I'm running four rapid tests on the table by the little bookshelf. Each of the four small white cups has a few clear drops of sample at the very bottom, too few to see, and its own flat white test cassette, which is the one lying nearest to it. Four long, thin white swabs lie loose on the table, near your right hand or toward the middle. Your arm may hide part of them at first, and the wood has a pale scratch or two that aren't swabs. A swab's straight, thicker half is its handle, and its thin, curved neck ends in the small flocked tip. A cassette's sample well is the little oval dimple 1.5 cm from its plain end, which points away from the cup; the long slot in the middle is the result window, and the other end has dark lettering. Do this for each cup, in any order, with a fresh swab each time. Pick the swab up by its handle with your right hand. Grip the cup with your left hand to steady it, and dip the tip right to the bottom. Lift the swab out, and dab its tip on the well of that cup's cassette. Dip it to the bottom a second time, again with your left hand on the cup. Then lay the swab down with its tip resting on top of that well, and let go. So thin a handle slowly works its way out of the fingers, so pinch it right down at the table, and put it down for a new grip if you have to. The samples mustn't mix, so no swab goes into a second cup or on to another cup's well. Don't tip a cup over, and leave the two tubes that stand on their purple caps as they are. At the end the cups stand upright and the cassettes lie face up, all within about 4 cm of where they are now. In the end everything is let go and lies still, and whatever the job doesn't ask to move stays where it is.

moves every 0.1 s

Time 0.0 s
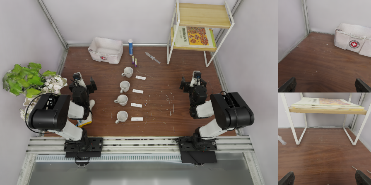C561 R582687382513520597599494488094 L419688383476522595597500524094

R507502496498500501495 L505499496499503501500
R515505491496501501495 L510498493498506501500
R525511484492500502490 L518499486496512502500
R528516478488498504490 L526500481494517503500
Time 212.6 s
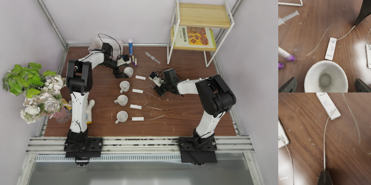C561 R529713380453578541565499576002 L486702407578563500500500400093

R499501500499500500513 L500499500
R499501500499500501510 L499493500
R499499500 L498486499
R500490502 L498478498499500500500
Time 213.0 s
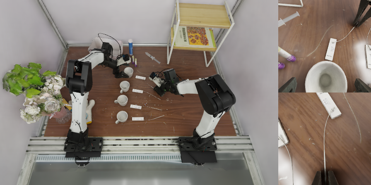C561 R529714379454579540565499576013 L486701407578563500500501400093

R501482503 L497472497498500500500
R505471505499499500500 L497468496497500500500
R509461508499499500500 L497467494496500501500
R514453514 L490474493495500501500
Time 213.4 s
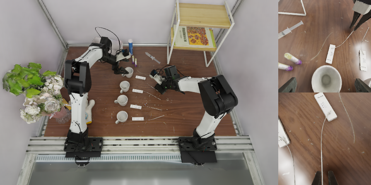C561 R531708382454580539565500576013 L486690407578563501500501400093

R517453516 L484480493495500501500
R514465510 L483490493495500501500
R511472507500498501500 L473492493496500500500
R508475506501497501500 L466491493496501500500
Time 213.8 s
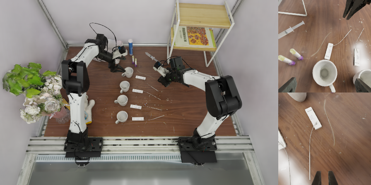C561 R535699387455580539566501576013 L480686407578563500501499400093

R505476507503498502500 L469490494
R503478507504498502500 L469489495
R500484502503498502500 L475496492497502500500
R498486500502498501500 L477499491496502500500
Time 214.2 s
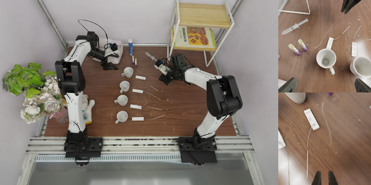C561 R537697388454580538565501576013 L470681407578563501501500400093

R498486501503499502500 L481500491496502500500
R499485502503499502500 L483502493496502500500
R498486502503499502500 L487504495496502500500
R499486502503500501500 L490506497497502499500
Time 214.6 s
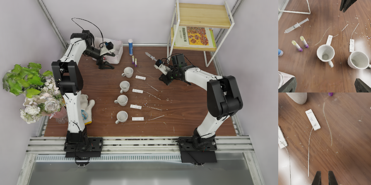C561 R536696388453580538564501577013 L465677407578563502501502400093

R499489503503500501500 L491510498496502499500
R500494502 L490513498496501499500
L490514500496501500500
L490517500495501500500
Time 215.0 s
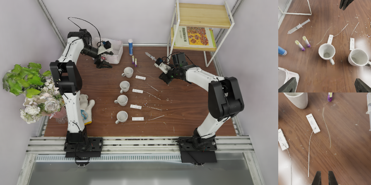C561 R536693389453578540564499577013 L463675407578563503500505400093

L493517499495501500500
L496520498493500500500
L498521497492500500500
L498521497492500500500
L498521497492500500500
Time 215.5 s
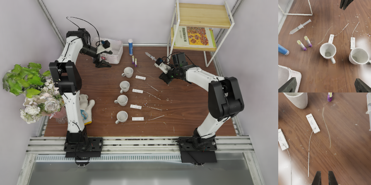C561 R536693389453578540564499577013 L462675408578563504500506400093

L498521497492500500500
L498519498493500500500
L498512499496500500500
L499504499
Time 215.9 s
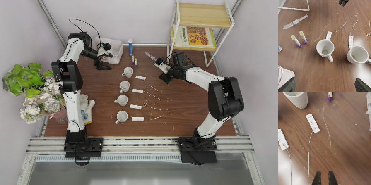C561 R536693389453578540564499577013 L461680407578563499500499400093

hold
L500498500
L500498500
hold
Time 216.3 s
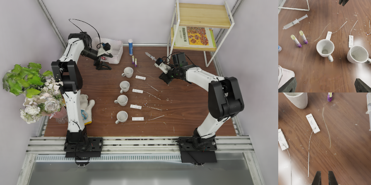C561 R536693389453578540564499577013 L461680407578563499500499400093

L500498500
L500498500
L500498500
hold
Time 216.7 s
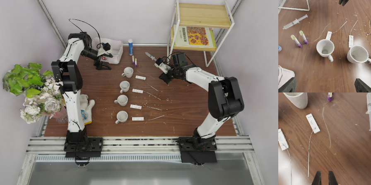C561 R536693389453578540564499577013 L461680407578563499500499400093

hold
hold
hold
hold
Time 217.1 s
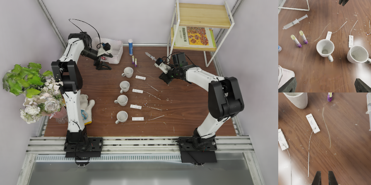C561 R536693389453578540564499577013 L461680407578563499500499400093

done
